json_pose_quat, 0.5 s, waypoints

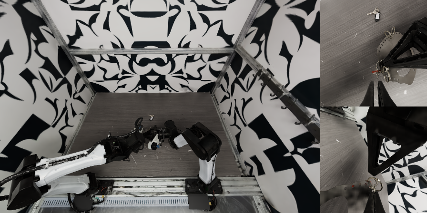R 260 43 119, -3 100 -9, 42 9 90, 2. L 229 84 132, 64 -9 -76, -38 -90 -22, 8. Camera -54 -53 802, 63 -1 -78, -1 -100 1
{"right": {"position": [0.260, 0.043, 0.119], "rotation": [0.156, -0.147, -0.723, -0.657], "gripper": 0.002}, "left": {"position": [0.229, 0.084, 0.132], "rotation": [0.035, -0.911, 0.222, -0.345], "gripper": 0.008}}

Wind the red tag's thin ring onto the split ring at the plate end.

{"right": {"position": [0.259, 0.044, 0.119], "rotation": [0.151, -0.147, -0.724, -0.656], "gripper": 0.000}, "left": {"position": [0.231, 0.081, 0.135], "rotation": [0.035, -0.908, 0.224, -0.353], "gripper": 0.009}}
